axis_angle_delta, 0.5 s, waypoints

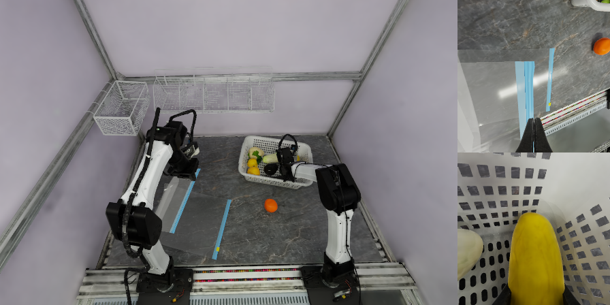R 499 -282 30, 58 -48 -66, -45 -86 23, 40. L 303 205 238, 2 -29 -96, -26 -93 27, 3. Camera -116 78 886, 64 -2 -77, -2 -100 0

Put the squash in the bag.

right position: -1.8 2.2 5.3; rotation: -0.07 0.96 0.27 0.7; gripper: 3.5
left position: 0.0 0.0 0.1; rotation: 0.53 -0.85 0.02 0.3; gripper: 0.0
